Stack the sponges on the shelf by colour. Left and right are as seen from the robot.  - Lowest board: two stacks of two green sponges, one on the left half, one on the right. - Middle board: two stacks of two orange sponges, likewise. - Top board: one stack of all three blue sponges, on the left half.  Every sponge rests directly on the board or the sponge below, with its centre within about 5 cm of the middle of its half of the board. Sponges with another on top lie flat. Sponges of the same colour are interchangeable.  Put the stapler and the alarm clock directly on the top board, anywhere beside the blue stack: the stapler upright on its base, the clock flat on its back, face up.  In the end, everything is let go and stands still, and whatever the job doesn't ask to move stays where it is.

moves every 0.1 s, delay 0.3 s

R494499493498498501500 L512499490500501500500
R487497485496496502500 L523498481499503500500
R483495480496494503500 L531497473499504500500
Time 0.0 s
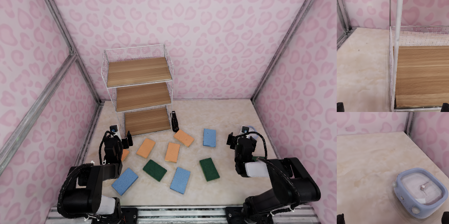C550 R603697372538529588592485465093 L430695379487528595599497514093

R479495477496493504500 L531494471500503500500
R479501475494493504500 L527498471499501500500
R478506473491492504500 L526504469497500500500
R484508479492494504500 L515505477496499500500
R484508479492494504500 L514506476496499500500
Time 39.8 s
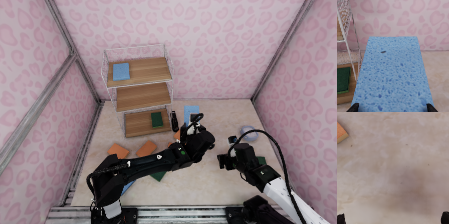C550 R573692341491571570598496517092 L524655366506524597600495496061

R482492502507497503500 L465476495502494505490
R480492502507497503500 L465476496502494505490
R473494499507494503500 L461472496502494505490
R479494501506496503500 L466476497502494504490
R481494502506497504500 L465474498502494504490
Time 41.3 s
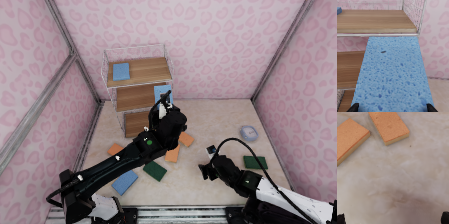C550 R548696334470566569590495543092 L492625367489515598599497512061

R477492500506496506500 L474482506498500502490
R476491500506496506500 L474484506497501502490
R474491500506496506500 L473484509496501502490
R470493498506495506500 L466482515495500502490
R476491500505497506500 L476488511496501502490
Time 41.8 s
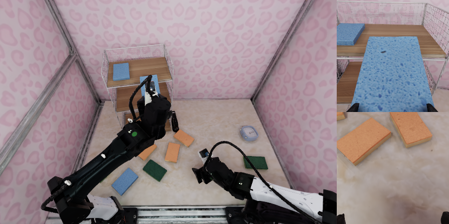C550 R540697332464564568586495551092 L480616372483515598598497517061

R475489501505497507500 L481495514494503503490
R473489501505496507500 L481502520491504504490
R468491498505494507500 L474499526490503503490
R473488500505496507500 L481500519492503502490
R471485501506495509500 L485502518492504501490
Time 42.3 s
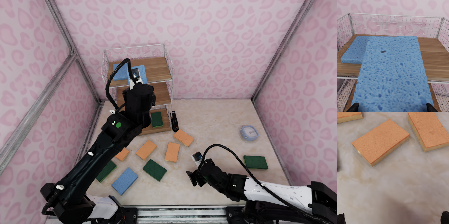C550 R532700330458562566582494557092 L467607377480516597598496521061

R468484500506494509500 L483506522490505501490
R463486498506493509500 L476504529489504501490
R469485499506494508500 L482506522491504501490
R464484499506493509500 L487510521490505500490
R458482499506492510500 L486513524489506500490
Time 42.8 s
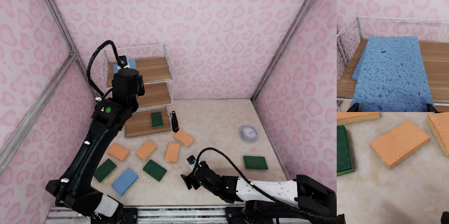C550 R524703327453561563578495563092 L456604386478523595597497523061

R459483498506492509500 L486510524491505500490
R453484497506490510500 L485516523491504500490
R452484496506489511500 L493519519491505500490
R456484497505490511500 L497515515493505500490
R459484498505490511500 L497513512496503500490
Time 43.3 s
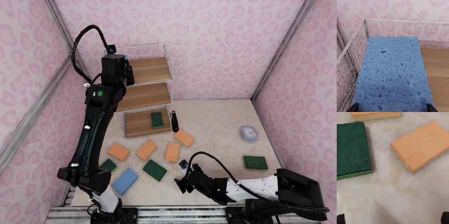C550 R515706325448560560572494569092 L447604397478531593597498523061

R461483500505491511500 L499513508497503500490
R462484500504492511500 L500511508498502500490
R465484499504492510500 L499510508
R471482499504494509500 L500506507
R474482501504494509500 L499508509
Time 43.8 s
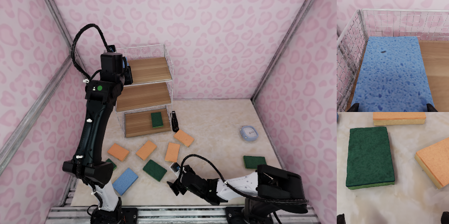C550 R506710324441558556566494575092 L445609401481537591598499521061

R476484502504495509500 L500508509
R477487504504495508500 L499508509
R478488505503496508500 L499507509
R477487506503496508500 L499505508
R478484505503496508500 L499502507
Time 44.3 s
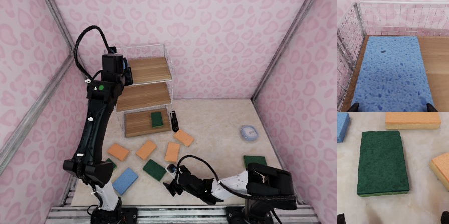C550 R501711324436556553562495579092 L444612403481539590598500521061

R481482506504497508500 L499500505
R484482506504498508500 L499499503
R485482506503498507500 L499498502
R486484506503499507500 L499499502
R487484506503499506500 L499498502
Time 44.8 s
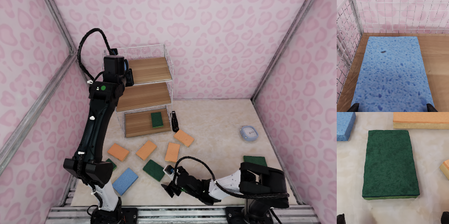C550 R498713323434555551559496581092 L444615405481539590598500521061

R489486506503499506500 L499498501
R492490504502499504500 L500497499
R496495502 L500497499
R498499500 L500497498
L500497498
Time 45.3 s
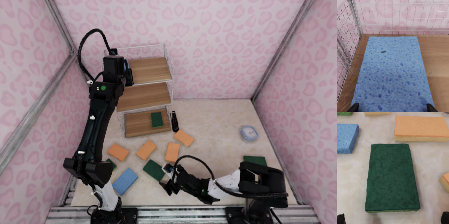C550 R495710325431550552559496581092 L444615406482538590598500520061

L500497498
L500498498
L500498498
L500498498
hold
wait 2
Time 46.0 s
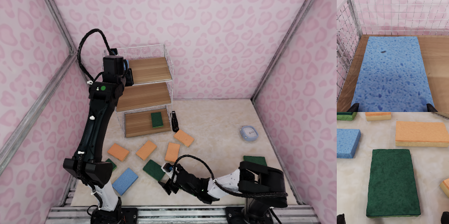C550 R494709325430549552558496581092 L444615406482538591598500520061

hold
L500500500500500500525
L500501500500500500525
L500501500500500500522
hold
hold
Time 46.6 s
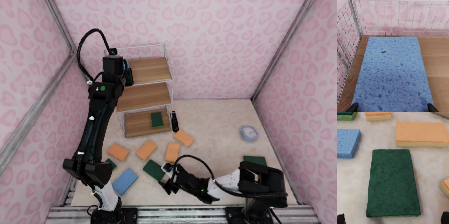C550 R494709325430549552558496581092 L444614406482538591598499520073

hold
R492505505 L503498493
R483510511500498500500 L505495486
R482517512 L506493479500501500500
R486519510 L506492475
R490516505 L506498468496502499500
